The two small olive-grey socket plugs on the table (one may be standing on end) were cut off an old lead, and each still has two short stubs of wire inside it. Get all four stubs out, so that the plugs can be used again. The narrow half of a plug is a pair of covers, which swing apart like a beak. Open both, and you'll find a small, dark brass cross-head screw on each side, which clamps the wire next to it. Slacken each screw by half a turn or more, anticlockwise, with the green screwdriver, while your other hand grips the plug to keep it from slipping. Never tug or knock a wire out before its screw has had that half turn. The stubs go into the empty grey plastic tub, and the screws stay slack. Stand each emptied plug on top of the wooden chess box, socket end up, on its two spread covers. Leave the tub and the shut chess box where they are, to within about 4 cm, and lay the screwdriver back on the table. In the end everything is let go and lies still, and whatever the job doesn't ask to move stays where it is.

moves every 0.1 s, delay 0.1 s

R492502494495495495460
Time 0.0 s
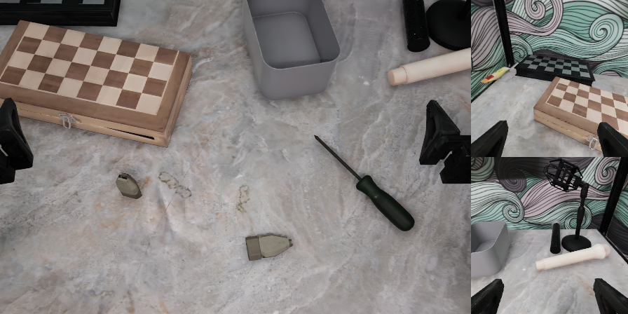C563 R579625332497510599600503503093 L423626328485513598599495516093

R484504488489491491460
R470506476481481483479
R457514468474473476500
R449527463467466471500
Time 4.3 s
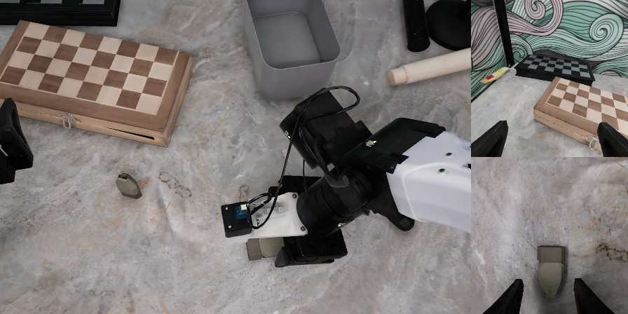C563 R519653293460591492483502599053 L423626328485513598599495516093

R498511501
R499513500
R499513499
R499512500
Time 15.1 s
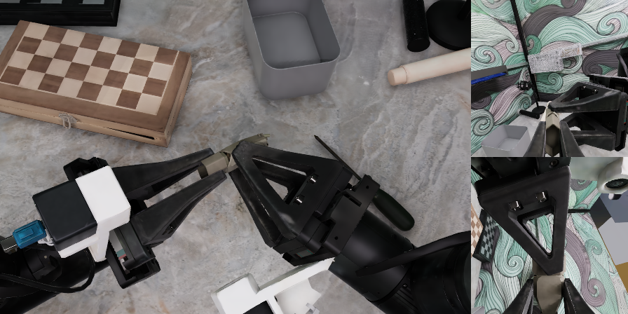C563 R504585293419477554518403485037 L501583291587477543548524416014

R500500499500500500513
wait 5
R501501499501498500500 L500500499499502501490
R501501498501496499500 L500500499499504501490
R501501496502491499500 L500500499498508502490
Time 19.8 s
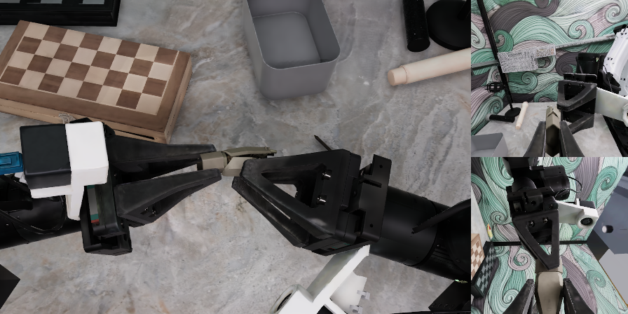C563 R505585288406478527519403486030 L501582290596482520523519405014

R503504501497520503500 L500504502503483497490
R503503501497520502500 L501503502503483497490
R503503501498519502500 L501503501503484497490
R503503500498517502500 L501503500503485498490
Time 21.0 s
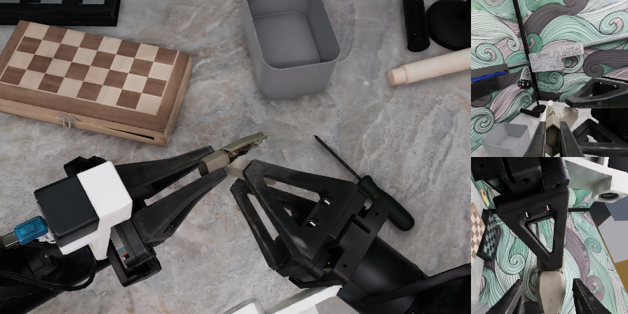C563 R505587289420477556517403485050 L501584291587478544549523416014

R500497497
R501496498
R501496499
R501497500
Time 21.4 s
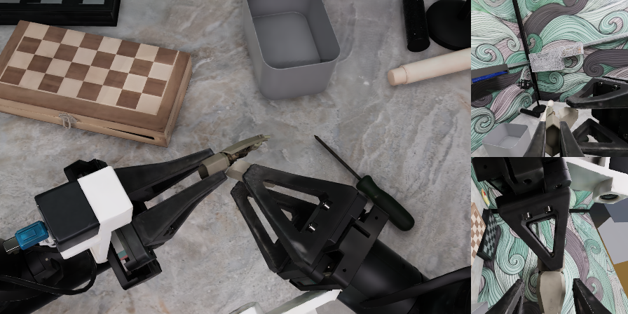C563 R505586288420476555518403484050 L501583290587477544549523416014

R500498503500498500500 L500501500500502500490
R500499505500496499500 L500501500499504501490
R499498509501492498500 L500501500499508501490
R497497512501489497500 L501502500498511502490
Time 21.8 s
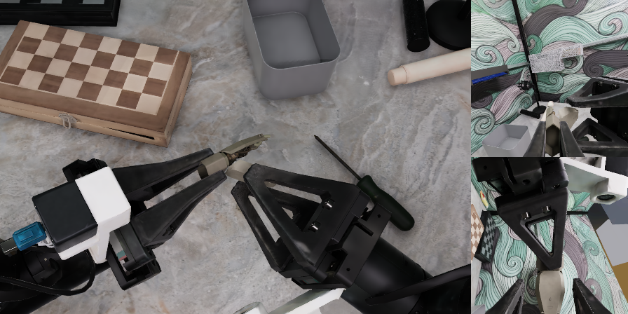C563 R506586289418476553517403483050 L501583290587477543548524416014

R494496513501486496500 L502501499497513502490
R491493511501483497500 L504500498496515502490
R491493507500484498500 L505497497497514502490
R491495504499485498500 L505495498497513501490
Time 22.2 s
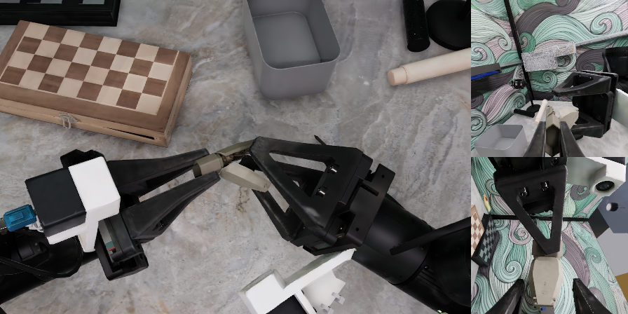C563 R506586295412479543515403483050 L500584291591479535539523411014

R492495500499489499500 L505496497498510501490
R494494499499493500500 L504498499498507501490
R496495500499496500500 L503497500498504500490
R497496502 L502496502
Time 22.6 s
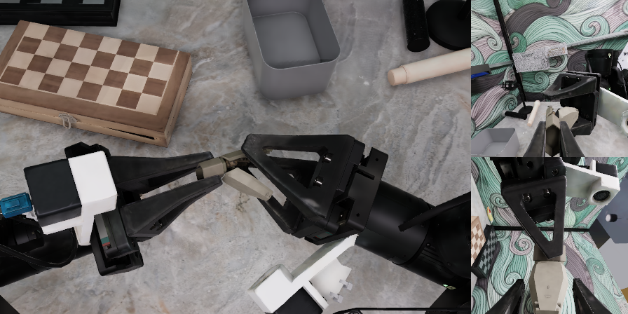C563 R505586294409480535515402484050 L501584290594480529533522408014

R498496504 L502496503
R499495505 L501497503
R499497506 L501499502
R499501504
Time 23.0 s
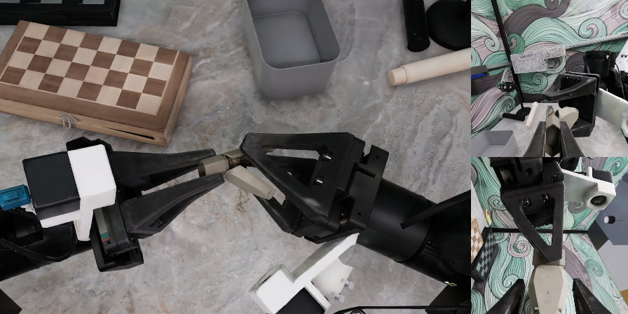C563 R505583294409478534517403483050 L501583290594480528532521408014

R499504503
R499504502
R500503501
hold
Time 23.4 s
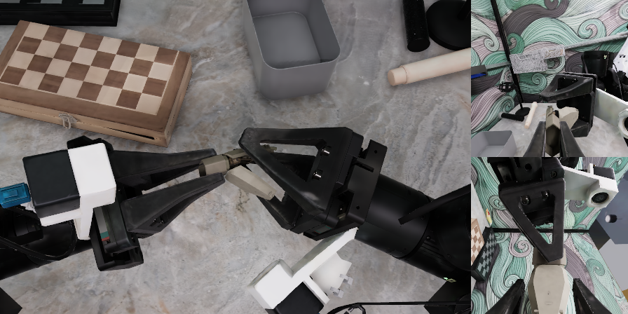C563 R504584295408480535516402485050 L501583290594480527531521407014

hold
hold
hold
hold
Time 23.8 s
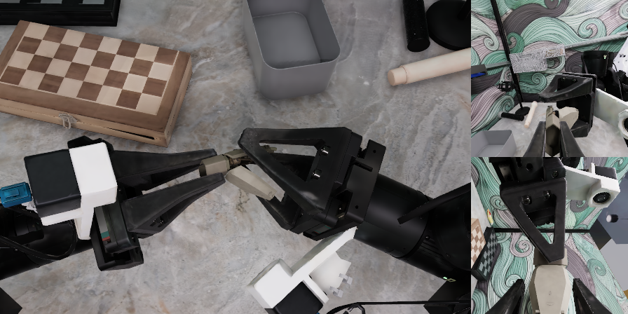C563 R504585295408480535516402486050 L501583290594480527531521407014

hold
hold
R500500500500500501476
R500500500500500501476
R500500500500500500488
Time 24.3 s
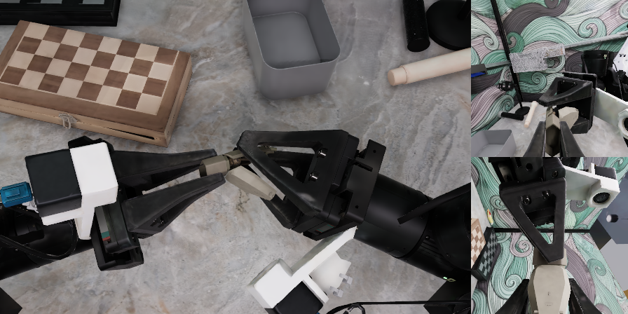C563 R504585295408480535516402486030 L501583290594481527531520407014

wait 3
R500499500500500500506
hold
R500499500501498500500 L500500500500502501490
R500499500501495499500 L500500500500505501490
R499499501502489498500 L500500500499510502490
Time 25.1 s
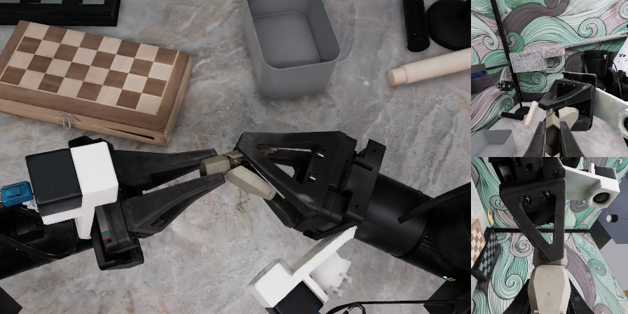C563 R504585295408480534516402486030 L501583290595481526530520407014

R499499501503485498500 L499500500498513502490
R498500499503481497500 L499501498498516503490
R498500496504480497500 L499501495498517503490
R498499494504479496500 L499500493498518503490
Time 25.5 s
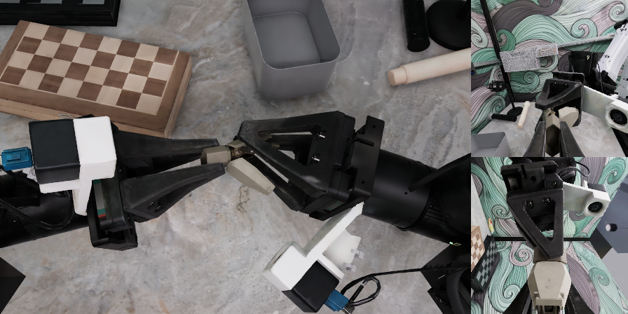C563 R504584297404481520516402486030 L502583293597484515518518403014

R498499493504478496500 L498501492498519503490
R498500493504478496500 L499501492498519503490
R498501492503479497500 L499502491498519503490
R499501491502483497500 L499502490499515502490
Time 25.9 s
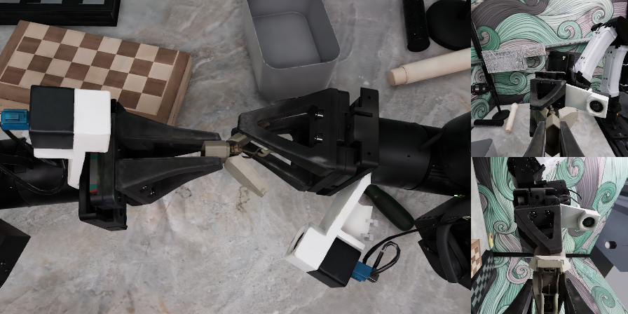C563 R504584298401484502516402486030 L502583293599486501503516401014

R499500490502488498500 L499501490499511501490
R499499491501492499500 L498500491500507501490
R499499494501495500500 L498500494501504501490
R499499497500497500520 L498500497
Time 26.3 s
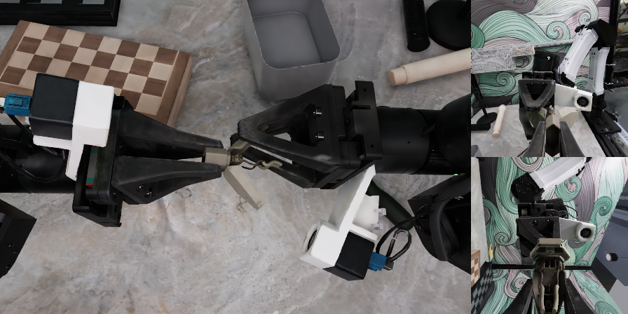C563 R504584296401485492516402486030 L502583291599487492494514401014

R499499498500498500520 L498500498
R499499499500499500512 L499500499
L499500498
R499502501
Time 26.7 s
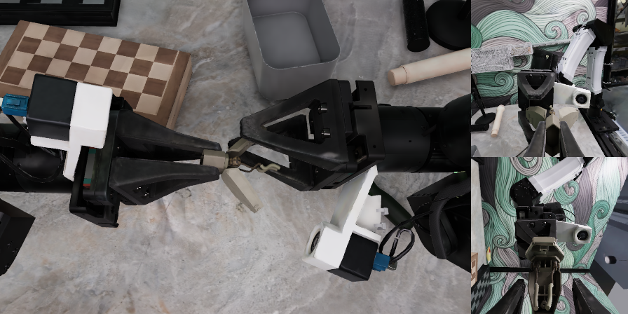C563 R504583296402485490517402486049 L501583291599487491493515401014

R499502501
R499502501
hold
R506502501 L497499500
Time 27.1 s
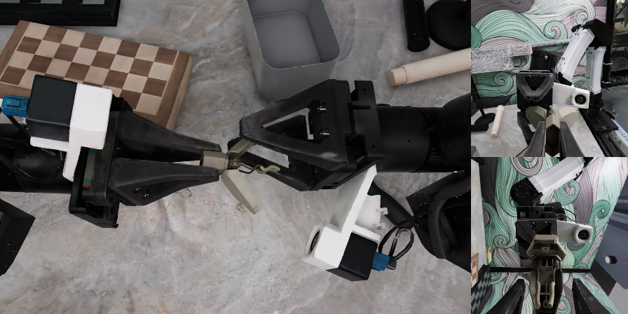C563 R504584296402485490516402486049 L501583291599487491493515401014

R511503501 L494498500
R522506500497501499500 L489497500
R530511498495502499500 L485496498
R536523499481506498500 L485499500493499500490
R537529499471510499500 L487504503485498500490
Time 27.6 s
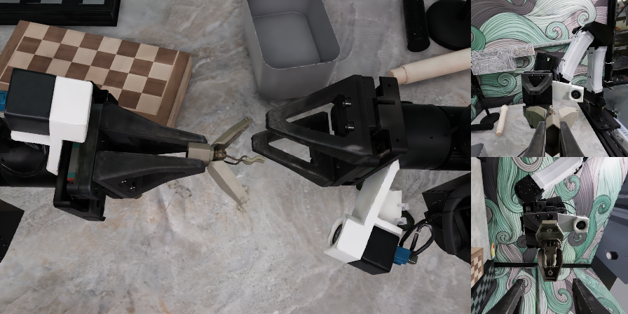C563 R512587299401486496515401492049 L497581293599487493495517401014

R537533501461514500500 L492512510470494500490
R537534505456518502500 L495517517458491500490
R537537510452522503500 L497519524450486500490
R537542513448524504500 L498521530445483500490
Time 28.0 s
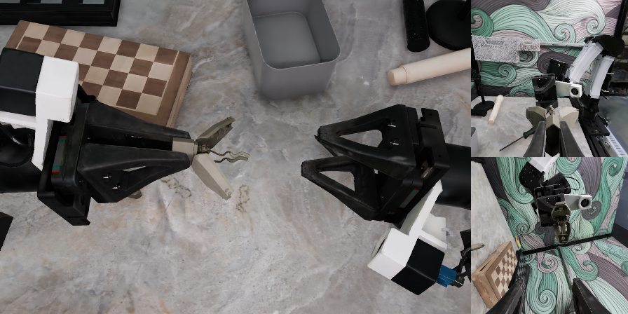C563 R524597299402489518515405527049 L495584295599486503501488401014

R537546515446525506500 L498524533443480500490
R538551516445526508500 L498528534442479501490
R539554515445527509500 L499532533442478501490
R540556514445528510500 L499533533443477501490
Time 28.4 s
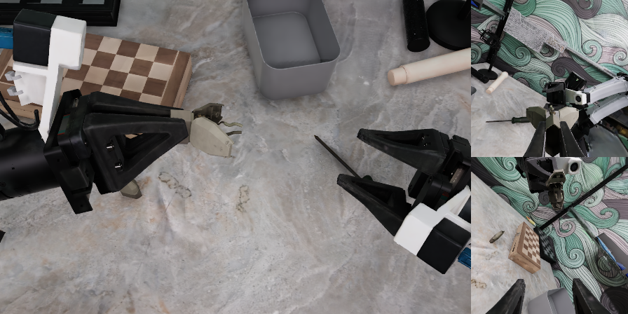C563 R536609304411500545532429563049 L494589303596493527517441421014

R540556512447529512500 L499531533446475501490
R540558510447530513500 L498527534448474501490
R539561507448530514500 L496526532451472502490
R539560506450530514500 L495527531453471502490
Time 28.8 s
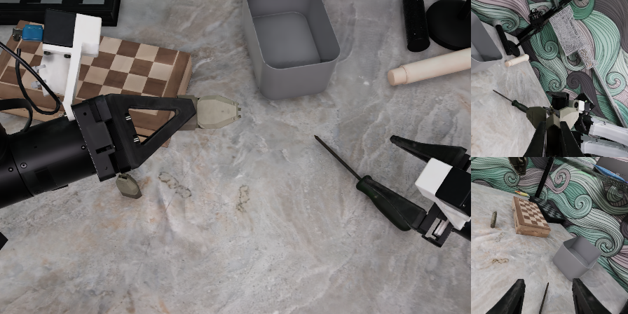C563 R548622309427519566559468574049 L494595312588512547531412464014

R530564502460525511500 L494530529456469503490
R522567500470519509500 L494535528457468504490
R512559497483511505500 L493539528459466505490
R507545497494507503500 L491540527461465506490
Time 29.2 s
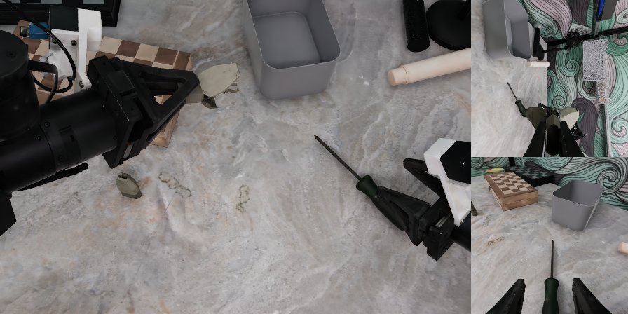C563 R555644309439542567576505565049 L494599320572534561536407509014

R504513502505503500500 L490535522468469506490
R503490507512501499500 L490530517474473506490
R502482507512500499500 L490524508483482505490
R501488503508500499500 L493518502489489504490
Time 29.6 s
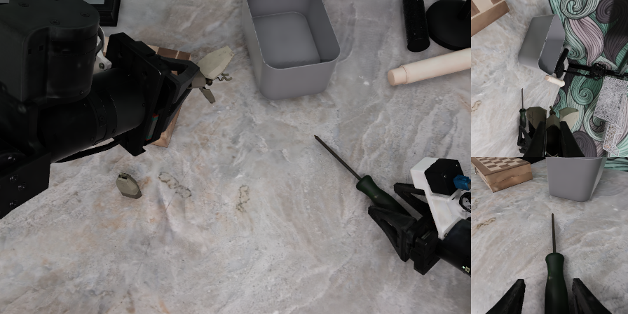C563 R556649310441542569577505563049 L493605327554552566533415541014

R500492499505500500500 L495514499493493503490
R500494498504500500500 L498510499496496502490
R500496497 L501507500497497501490
R500498498 L502505500
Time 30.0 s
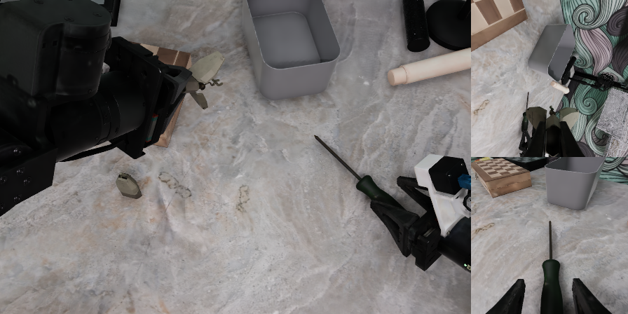C563 R557648310441539571578502563049 L491607326551556566532417546014

L502505500
L501503501
hold
R499501498
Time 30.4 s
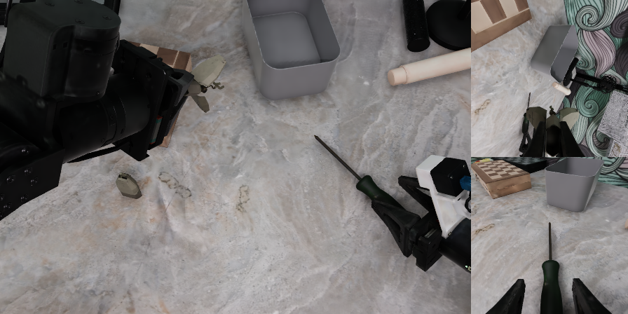C563 R557647310441539571578502563049 L492608326549558565532418548014

hold
hold
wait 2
R501504501
R502508502
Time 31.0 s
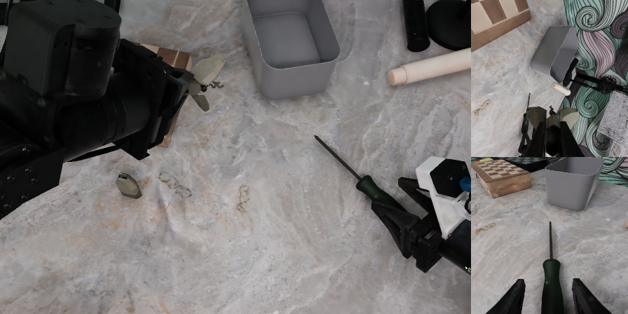C563 R557647310441538571578502563049 L492608326549557566532418548014

R503514502
R502516502
R501511503
R501507503503499499500
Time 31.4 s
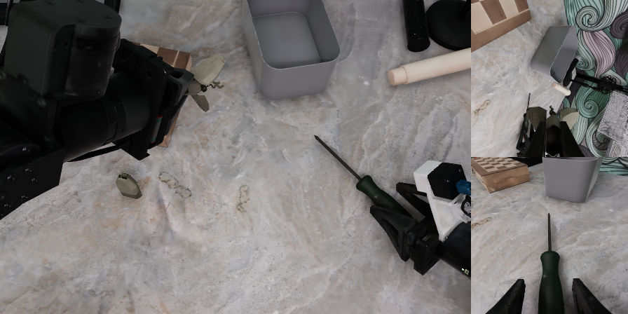C563 R557653310441541570578505562049 L492608326549557566532418548014

R501504503504499499500
R500506502503499499500
R500506501503499498500
R500506501502499498500
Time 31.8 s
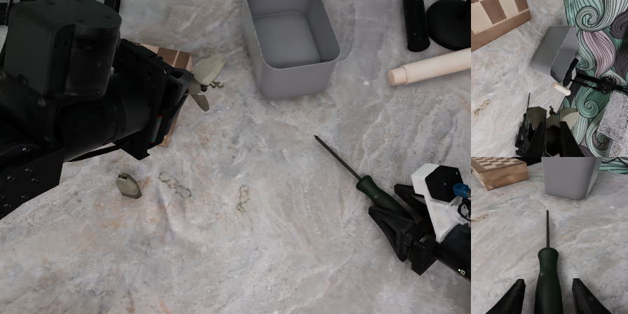C563 R558655310441540571578505562049 L492608326549557566532418548014

R500506501
R499506500
R499505500
R500503500
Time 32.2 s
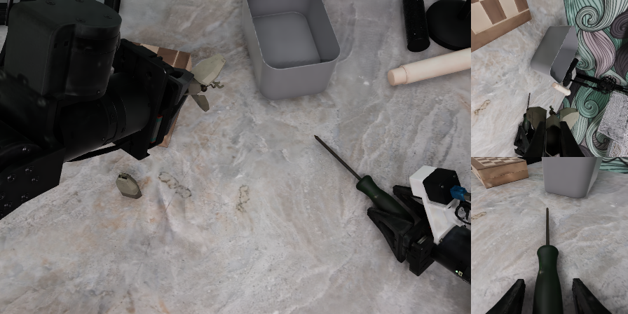C563 R558656311441539571578503563049 L492608326549557566532418548014

R500503500
R499505499
R499505499
R500504499
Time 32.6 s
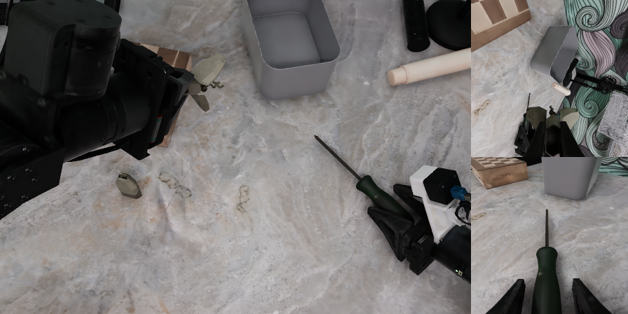C563 R558656311441539571578503563049 L492608326549557566532418548014

hold
hold
hold
hold
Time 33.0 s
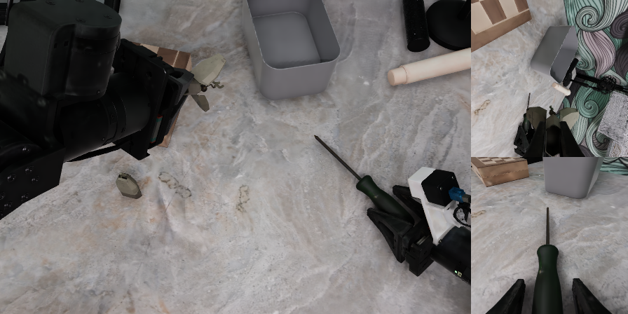C563 R558656311441539571577502563049 L492608326549557566532418548014

R500501500500500501460
R500502500500500501460
R500501500500500500471
R500500500499500500477
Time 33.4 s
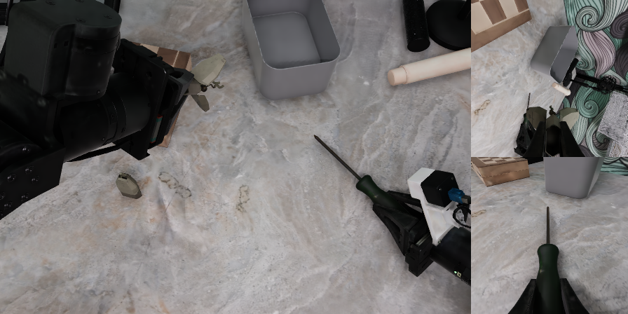C563 R558657311441538571577501564023 L492608326549557566532418548014

R500501500499500500477
R500501500499501500477
hold
hold
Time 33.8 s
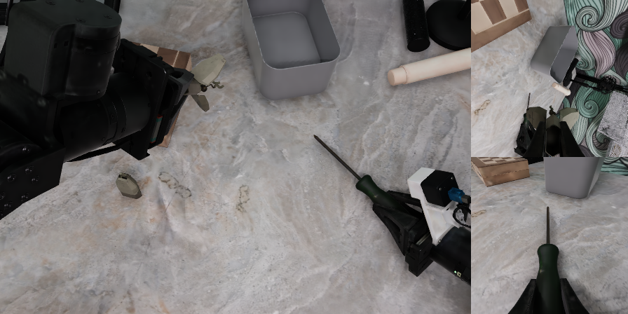C563 R558657311441539571577502564023 L492608326549557566532418548014

R501493500
R501486500
R500471500499501502490
R498462497498501503490
R489461490489503513490
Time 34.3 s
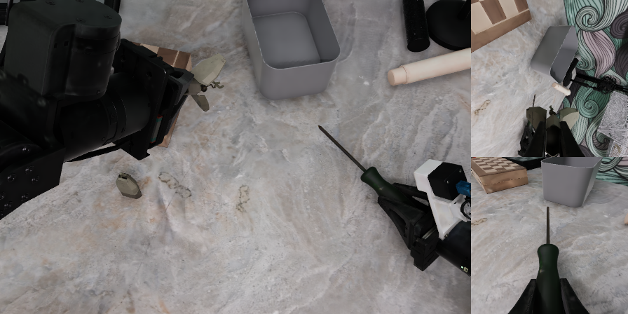C563 R558647312442535573578498562023 L492608326549557566532418548014

R481467483480505523490
R473473477469506534490
R471475475463509541490
R470469477460510545490
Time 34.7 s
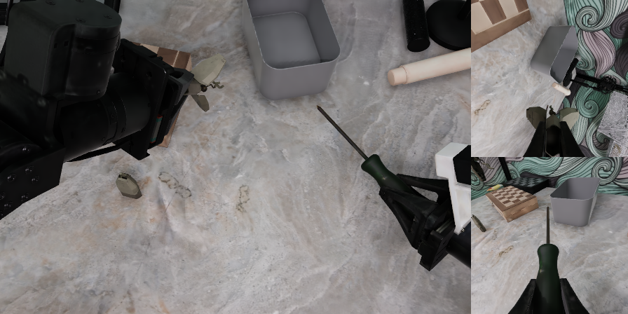C563 R551633306436532570577527558023 L492608326549557566532418548014

R470464479459510547490
R471461481458510547490
R471458481457510548490
R471456482456509548490
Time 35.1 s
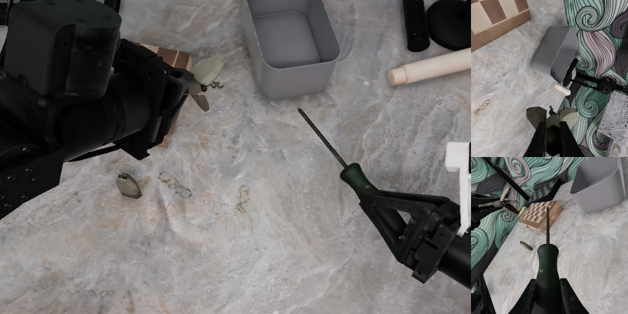C563 R540621297427527562556575534024 L492608326549557566532418548014

R472452483456508548490
R473448484456507548490
R472446485456505548490
R474450492461505542490
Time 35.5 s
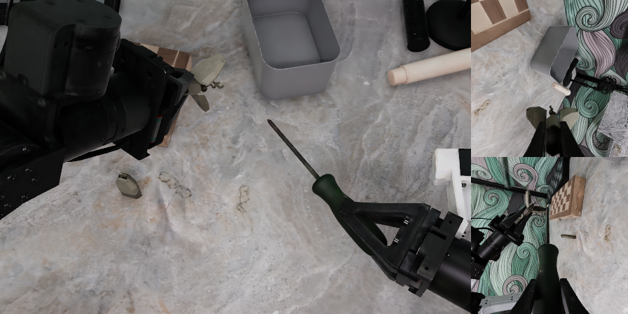C563 R529609289418520553518598491024 L492608326549557566532418548014

R476454499467504537490
R480464513480505526490
R481471523491505518490
R485472525500504513490
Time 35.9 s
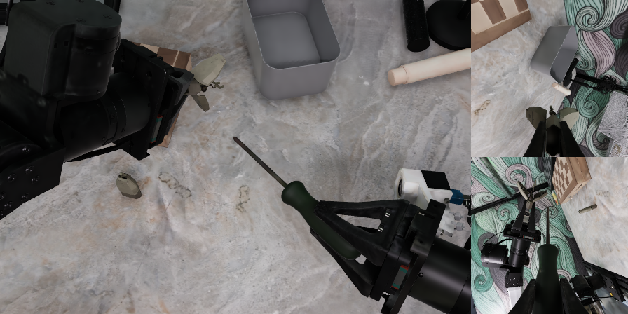C563 R522607289415520549497590457024 L492608326549557566532418548014

R487468522507503511490
R492462514511502510490
R494459509513501510490
R496460506512501509490
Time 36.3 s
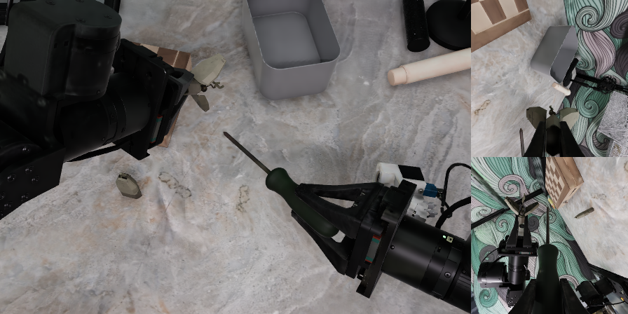C563 R520609294416521550494588453024 L492608326549557566532418548014

R496465505511500508490
R497469504510500507490
R497470504510500506490
R497474503509500505490
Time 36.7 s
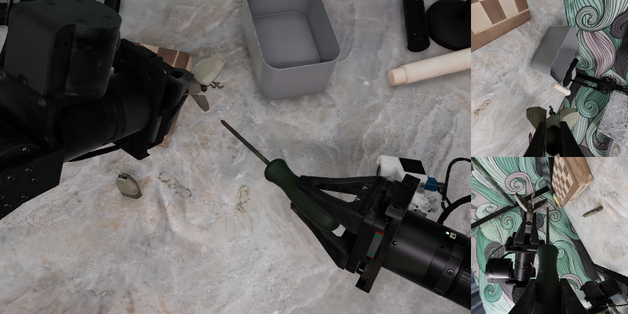C563 R519605294416516551491589456024 L492608326549557566532418548014

R498481502506500504490
R499490501504500502490
R500497500
hold
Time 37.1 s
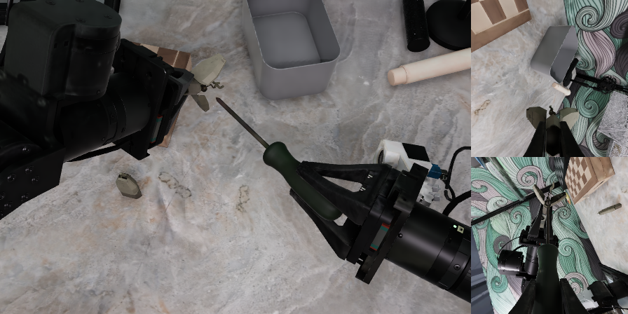C563 R519600295415510552487591461024 L492608326549557566532418548014

hold
hold
hold
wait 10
L501499499
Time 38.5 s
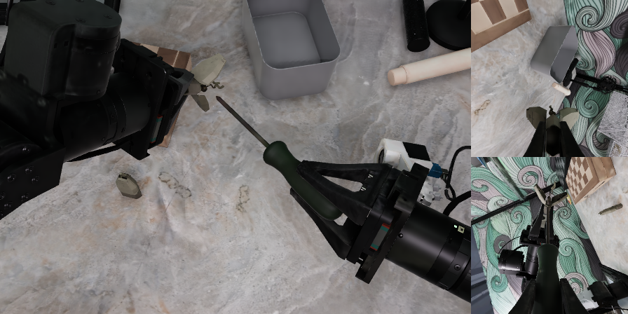C563 R519600295415510552488592462024 L492608326549557566532418548014

L502498498
L504497496
L505496494
L503496495
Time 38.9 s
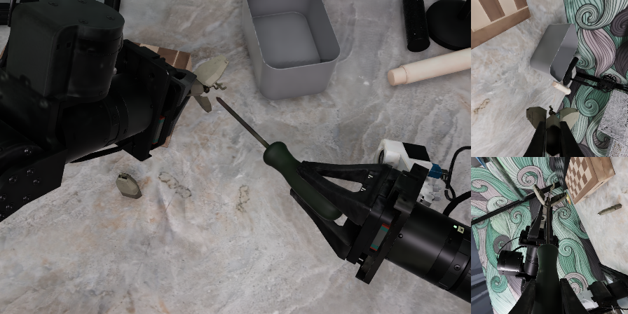C563 R519600295415511552488591461024 L493608325550557565533418547014

L501496496
L499496497
L498497498
L496498498
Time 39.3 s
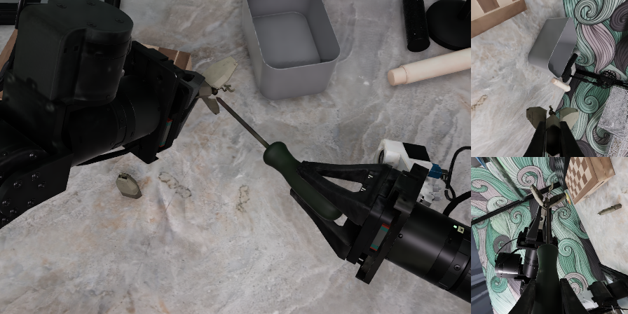C563 R519600295415511552488591461024 L495607325551557564533418546014

L495499499499497501490
L495499499499497501490
L495499499499497501490
L496499499
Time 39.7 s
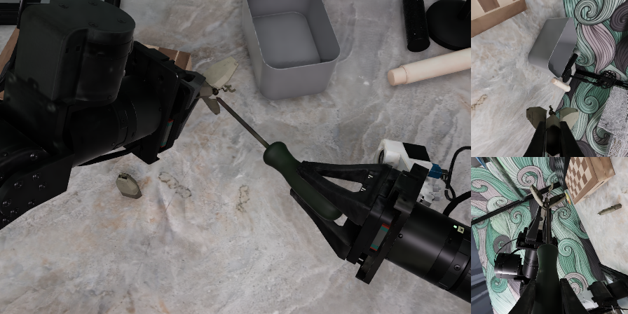C563 R519600295415511552488591461024 L495607325550557565533418547014

L497499499
L498497499
L499496499
L499496499
